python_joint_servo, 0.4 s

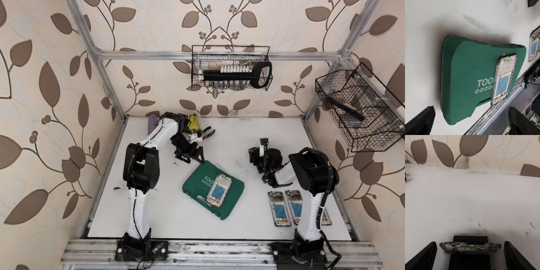R joints 10 120 41 58 1 0, 472 -217 37, 92 15 -36, 16 -99 0, 78. L joints -18 122 107 -82 33 11, 345 106 126, -25 -49 -83, -37 -75 55, 85. Camera -135 62 899, 63 1 -77, 1 -100 -1
right.servo_j([0.178, 2.087, 0.709, 1.007, 0.025, -0.001])
right.gripper.move(0.078)
left.servo_j([-0.307, 2.133, 1.860, -1.430, 0.578, 0.198])
left.gripper.move(0.085)

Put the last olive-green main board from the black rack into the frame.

right.servo_j([0.178, 2.092, 0.709, 0.998, 0.025, 0.000])
right.gripper.move(0.059)
left.servo_j([-0.307, 2.133, 1.860, -1.430, 0.576, 0.198])
left.gripper.move(0.084)
